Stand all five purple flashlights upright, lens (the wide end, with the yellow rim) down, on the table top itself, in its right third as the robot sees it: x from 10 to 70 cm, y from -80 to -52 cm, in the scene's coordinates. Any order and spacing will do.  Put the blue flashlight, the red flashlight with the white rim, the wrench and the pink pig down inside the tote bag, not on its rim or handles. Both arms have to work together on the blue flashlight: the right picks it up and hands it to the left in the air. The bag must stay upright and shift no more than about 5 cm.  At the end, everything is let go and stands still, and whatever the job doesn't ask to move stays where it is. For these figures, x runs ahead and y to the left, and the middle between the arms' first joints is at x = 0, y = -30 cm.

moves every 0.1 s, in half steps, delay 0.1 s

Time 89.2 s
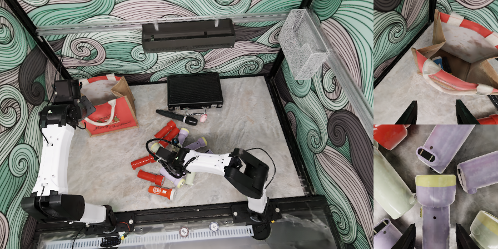C560 R487744336494593535598500518049 L395677369467575558578487561046

R510522501
R510516501
R508512501
R510512501
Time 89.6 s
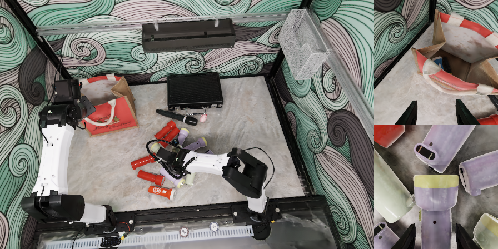C560 R487746336493593535598500518049 L395677369467575557578487561046

R510512501
R510510501
R504504500
hold
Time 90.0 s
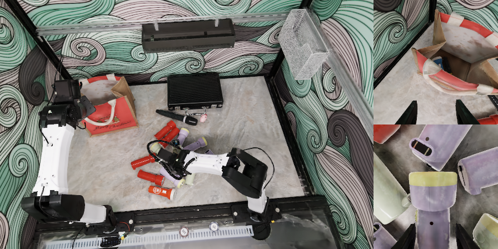C560 R488747335494594535598500518049 L395677369467575557578487561046

hold
hold
R502500500500500500495
R502500500500500500495
R502500500500500500494
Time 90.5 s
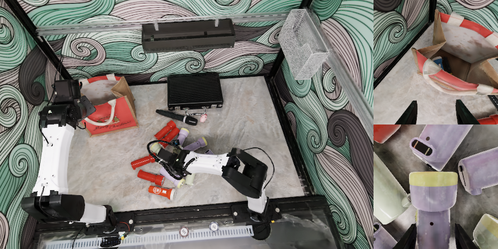C560 R488747335494594535598500519046 L395677369467575557578487561046

R500500500500500500494
R500498500500500502494
R500498500500500502494
R500498500500500500494
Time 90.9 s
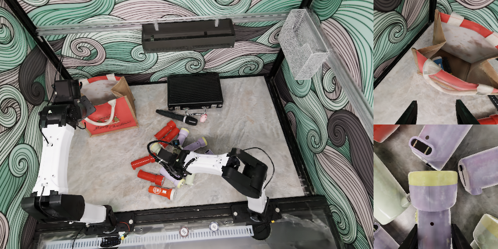C560 R488748335494594535598500519037 L395677369467575557578487561046

R500498500500500500494
R500496502500500500495
R500496502500500500495
R500498500500500500507
